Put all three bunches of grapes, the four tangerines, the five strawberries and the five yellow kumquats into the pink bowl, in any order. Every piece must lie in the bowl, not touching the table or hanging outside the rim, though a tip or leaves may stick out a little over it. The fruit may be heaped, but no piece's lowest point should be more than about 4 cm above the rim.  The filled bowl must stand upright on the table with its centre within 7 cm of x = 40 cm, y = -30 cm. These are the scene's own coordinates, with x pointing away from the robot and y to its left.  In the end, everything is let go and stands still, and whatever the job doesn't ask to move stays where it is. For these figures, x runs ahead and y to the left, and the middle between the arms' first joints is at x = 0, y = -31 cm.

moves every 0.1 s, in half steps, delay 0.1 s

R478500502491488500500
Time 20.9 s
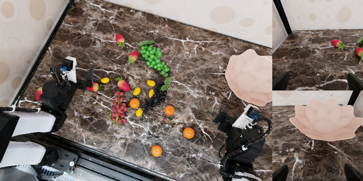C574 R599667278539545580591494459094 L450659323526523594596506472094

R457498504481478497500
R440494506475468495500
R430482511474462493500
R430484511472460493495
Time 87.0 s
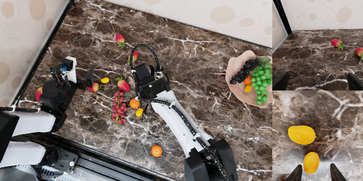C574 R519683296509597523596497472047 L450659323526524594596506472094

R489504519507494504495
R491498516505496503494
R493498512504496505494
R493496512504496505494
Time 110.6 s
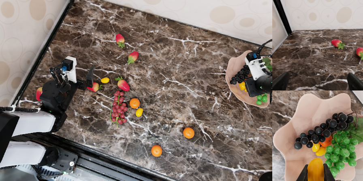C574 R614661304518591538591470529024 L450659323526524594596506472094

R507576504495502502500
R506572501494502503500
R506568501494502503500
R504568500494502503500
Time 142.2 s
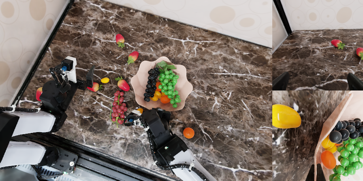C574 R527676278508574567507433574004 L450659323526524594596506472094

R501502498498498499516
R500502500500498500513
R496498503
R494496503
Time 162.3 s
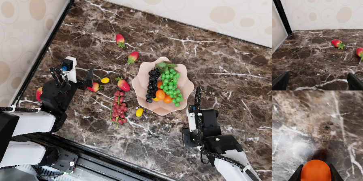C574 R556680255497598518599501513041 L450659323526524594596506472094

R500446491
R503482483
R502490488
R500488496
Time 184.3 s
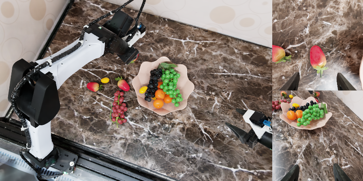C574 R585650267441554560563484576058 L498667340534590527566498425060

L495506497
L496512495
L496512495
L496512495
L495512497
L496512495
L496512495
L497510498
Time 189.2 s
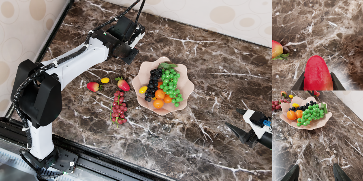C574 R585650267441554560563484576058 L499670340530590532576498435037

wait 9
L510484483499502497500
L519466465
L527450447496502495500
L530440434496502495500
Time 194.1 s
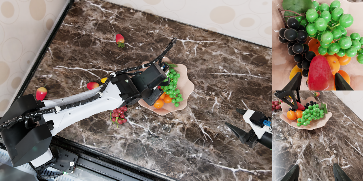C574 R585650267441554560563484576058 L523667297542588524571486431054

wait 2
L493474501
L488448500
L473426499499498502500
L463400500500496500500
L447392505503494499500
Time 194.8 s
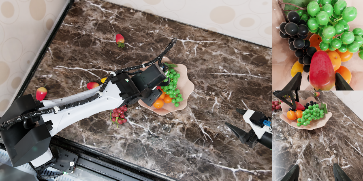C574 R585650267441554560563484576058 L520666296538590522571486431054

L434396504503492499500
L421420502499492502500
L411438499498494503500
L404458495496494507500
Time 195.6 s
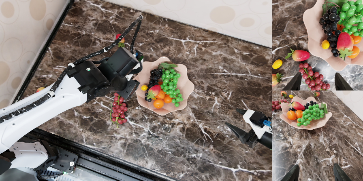C574 R585650267441554560563484576058 L497651298534591524579487440054

L406490489496496507500
L406494489496498507500
L408496488496498507500
L408498488496498507500
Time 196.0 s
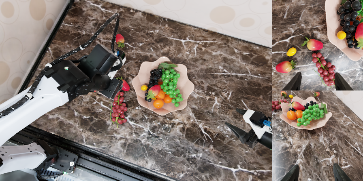C574 R585650267441554560563484576058 L483652299530592524582488445054

L409500486496498507500
L409504486496500507500
L412506486496500507500
L413508484495500509500
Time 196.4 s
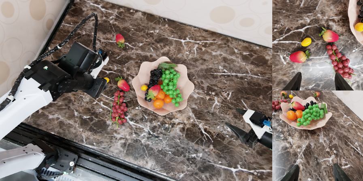C574 R585650267441554560563484576058 L467654299525594523586489450054

L415508485495500509500
L415508485496500507505
L413508484494500506505
L416508483494502506500
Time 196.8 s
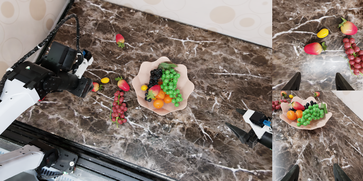C574 R585650267441554560563484576058 L455656299521595523589491455057

L417508484494502506500
L419510480494502506500
L419512480494502506500
L419510480494502506500
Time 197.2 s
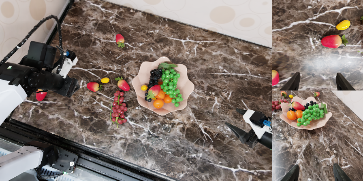C574 R585650267441554560563484576058 L441659300517596521591493460058

L421510481494504506500
L423510482494504506500
L424512481493504505500
L426516482490504506500
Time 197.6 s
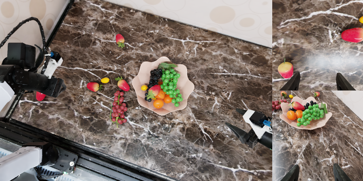C574 R585650267441554560563484576058 L426661300513597521593495464058

L426520482488504505500
L455514482492506502500
L458508486494506503500
L460506489496506503500
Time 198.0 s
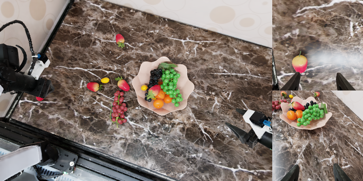C574 R585650267441554560563484576058 L415664299510598518595496468058

L456508489494504503500
L468504491
L474500497
L475496500501504503500
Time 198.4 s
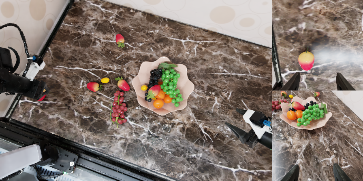C574 R585650267441554560563484576058 L409666297509598515595496468058

L472494501
L476494503501502503500
L477492504
L479492504501502503500
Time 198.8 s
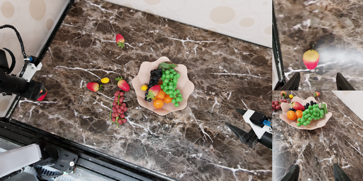C574 R585650267441554560563484576058 L406668297509598515595496469058

L477490505
L478488506501502503500
L483486506
L489486508
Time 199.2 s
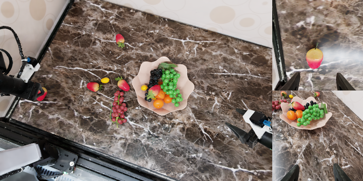C574 R585650267441554560563484576058 L403669296509599514595496470058

L492484507
L493484505
L493484505
L493484505
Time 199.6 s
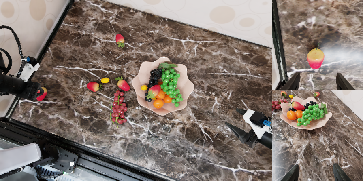C574 R585650267441554560563484576058 L403668297509599514595496469058

L496488503
L499494497
L502498492
L501500494
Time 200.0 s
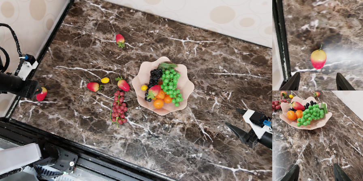C574 R585650267441554560563484576058 L402667298508599515595498468058

hold
hold
hold
hold
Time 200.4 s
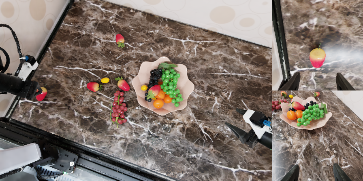C574 R585650267441554560563484576058 L402667297508599514595497468058

L501520503502502501500
L502542505499504502500
L502564508499506502500
L506584506497508501500
L505580507500510500500
L505570512503510502500
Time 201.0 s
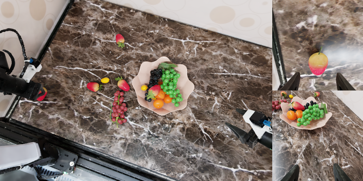C574 R585650267441554560563484576058 L402675297508599512594496467058

L506554515505510503500
L507544513505508503500
L507530508503506502495
L508522502503504502495
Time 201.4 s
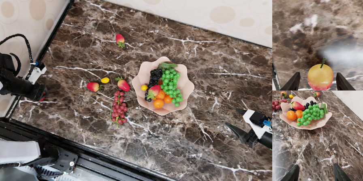C574 R585650267441554560563484576058 L401682299508599513593497464057

L510516499502504501494
L511516492500504500494
L511514492500504500494
L511514492498504499494
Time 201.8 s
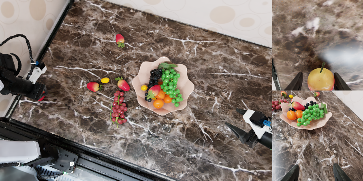C574 R585650267441554560563484576058 L401683300507599514593498464049

L510510494498504499494
L505506498500502500494
L503504499500500500494
L501504498500500500494
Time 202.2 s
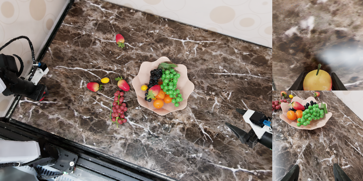C574 R585650267441554560563484576058 L402684299507599514593498462040

L501502498498500499494
L501502498498500499494
L501500498498500499495
L501500498498500499507
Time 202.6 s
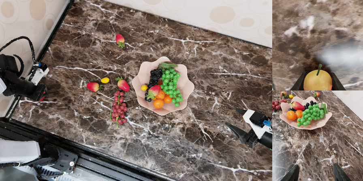C574 R585650267441554560563484576058 L402684299507599514593498462038

L502480497
L500458496
L499424493
L496394495
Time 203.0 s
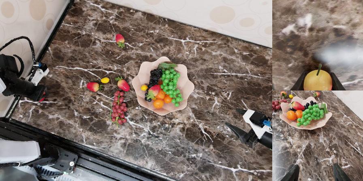C574 R585650267441554560563484576058 L402683298508599512592497462038

L494408499
L497442494
L501476487
L500486491
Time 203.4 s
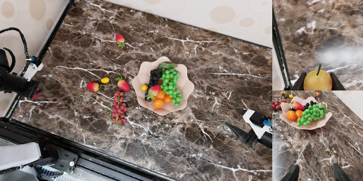C574 R585650267441554560563484576058 L402672299508599513592498461038

L497484498
L495484504
L494486506
L494488506
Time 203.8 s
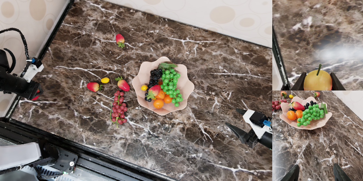C574 R585650267441554560563484576058 L403672298508599511592497461038

L497492505
L498496503
hold
hold
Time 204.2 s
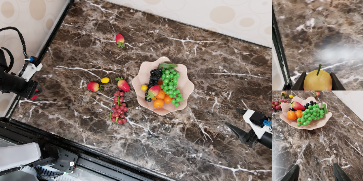C574 R585650267441554560563484576058 L402670298508599513592498462038

hold
L528496504501500498500
L553490507502500497500
L578486509503500495500
L590488506501500494500
L593494501498496492500
L592498499496494491500
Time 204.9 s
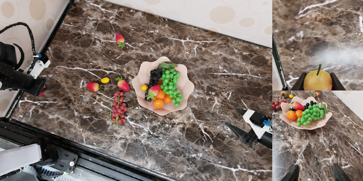C574 R585650267441554560563484576058 L413667301509598516590499457038

L592500499494492490500
L590498499496492491500
L589496501498492492500
L588492506499492493500
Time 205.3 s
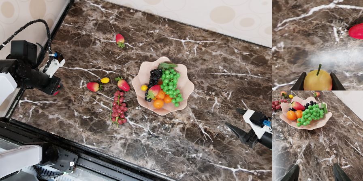C574 R585650267441554560563484576058 L427666301512598515590495456038

L588488510499492493500
L588488514501492494500
L586492513499492493500
L585500511497492494500
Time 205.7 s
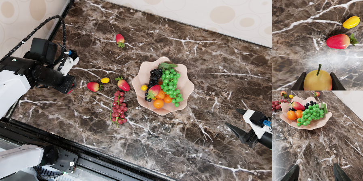C574 R585650267441554560563484576058 L442663302516597516589493454038

L585502513496492495500
L588500514498492495500
L589498517500492496500
L587500516500492496500
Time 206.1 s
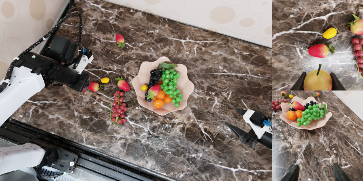C574 R585650267441554560563484576058 L456661303520597515588489453038

L588500519502492497500
L587502521502492497500
L589502522502494497500
L590502523503494495500
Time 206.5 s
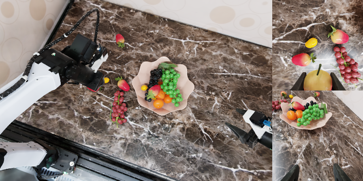C574 R585650267441554560563484576058 L470660304522596514587487453038

L591504521505494496500
L592504519505494496500
L591508521505494496500
L592508524505494496500
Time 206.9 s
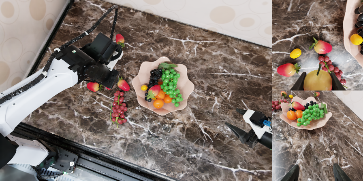C574 R585650267441554560563484576058 L483658306525596514586484452038

L593512522505494496500
L594516520505496496500
L592520519505496496500
L583524519504496497500
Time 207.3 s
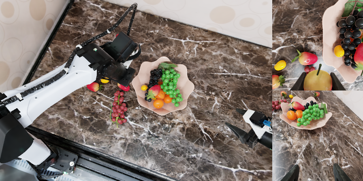C574 R585650267441554560563484576058 L497659308528595515586483451038

L566524516504494497500
L554528514504494497500
L543530513504496497500
L542530514
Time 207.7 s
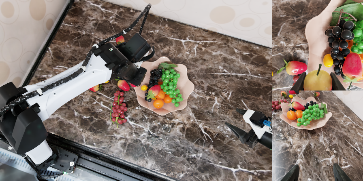C574 R585650267441554560563484576058 L506661309529595514585481452038

L541528513
L537524511505498498500
L531526510505498498500
L525528509505496498500
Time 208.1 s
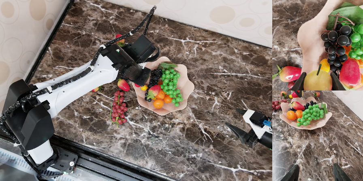C574 R585650267441554560563484576058 L510663309529595514585481452038

L522532510505496498500
L520536509
L518536505
L512534502503498504517
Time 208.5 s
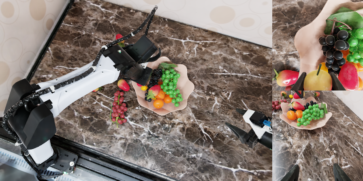C574 R585650267441554560563484576058 L512664311531594516585480452038

L510532499501498503517
L510530499501498503510
L509530500
L507530499
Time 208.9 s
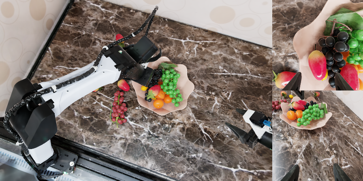C574 R585650267441554560563484576058 L512664311531594516585480452054

L505528498
L501520498
L498510499
hold
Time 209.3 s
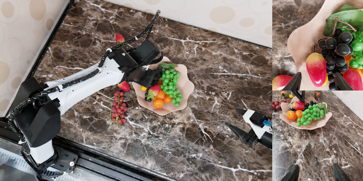C574 R585650267441554560563484576058 L513668311530594517586481452054

hold
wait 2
L497474501
L495448504501498503500
L489424517501494503500
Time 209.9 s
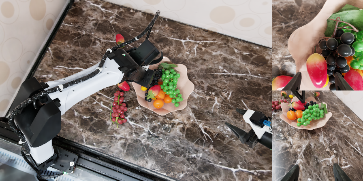C574 R585650267441554560563484576058 L513668311530594517586481453054

L485406531503490502500
L469420547505482503500
L452444558505476507500
L439474569504470509500
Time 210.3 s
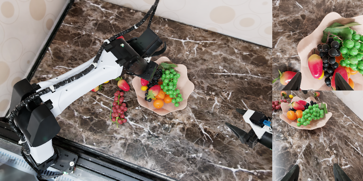C574 R585650267441554560563484576058 L514657315530593521588482455054

L439490576505468512500
L444506576506468510500
L448512577507470508500
L451512576508470507505
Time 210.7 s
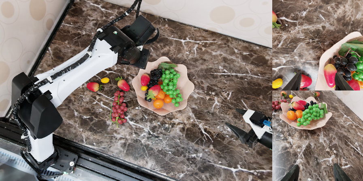C574 R585650267441554560563484576058 L506657326522594527594487469054

L454510582510470506505
L459508587513470505500
L458508589514468503500
L457506590514468503500
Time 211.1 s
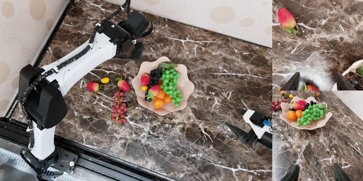C574 R585650267441554560563484576058 L499662337513594532598492482058

L457504590516468504500
L469494568513476501500
L471494561512478502500
L471492557512480502500
